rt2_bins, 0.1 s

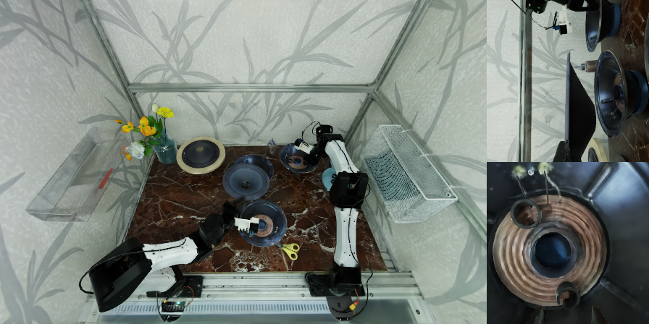R 561 -296 82, 33 16 -93, 75 -64 16, 38. L 268 50 189, 84 -54 -8, -5 5 -100, 2. Camera -116 47 890, 64 0 -77, 0 -100 0

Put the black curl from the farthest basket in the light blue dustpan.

0 128 128 128 128 128 128 151 128 128 128 128 128 128 254
